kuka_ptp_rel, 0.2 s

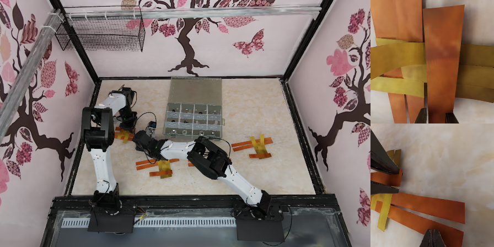R joints 64 142 101 -4 18 62, 317 226 15, 57 47 -67, 8 -85 -53, 0. L joints -2 122 89 -61 1 -88, 381 290 25, -9 0 -100, 99 -6 -9, 16. Camera -180 -25 995, 53 3 -85, 3 -100 -2

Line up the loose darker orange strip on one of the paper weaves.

R: PTP_REL {A1 -0.06, A2 -0.09, A3 -0.38, A4 0.54, A5 -0.21, A6 -0.02}
L: PTP_REL {A1 1.15, A2 -1.43, A3 -2.76, A4 0.79, A5 -0.10, A6 2.05}
L: GRIP(10.3)
